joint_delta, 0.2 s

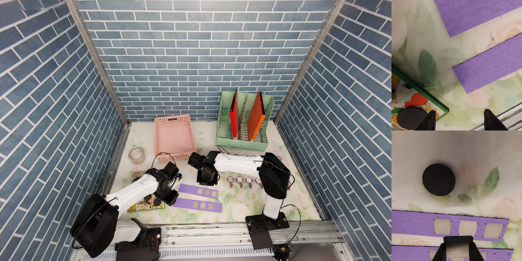R joints 53 105 74 -56 0 65, 204 -33 66, 2 3 -100, -22 -98 -4, 24. L joints -39 76 42 -53 7 -1, 146 161 56, -5 -12 -99, -61 -78 13, 49. Camera -139 68 891, 66 -8 -75, -11 -99 1

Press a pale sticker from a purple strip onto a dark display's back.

R468566573464500444495 L562461478460457612501
